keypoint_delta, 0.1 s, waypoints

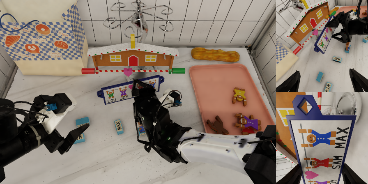R 4 555 376, -29 24 93, 5 97 -24, 69. L -162 462 240, 54 47 70, 65 28 -70, 86. Camera 714, 1 83 56, 100 -1 0

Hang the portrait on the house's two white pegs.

R492492509531516497521441524 L497518498493504504494513495
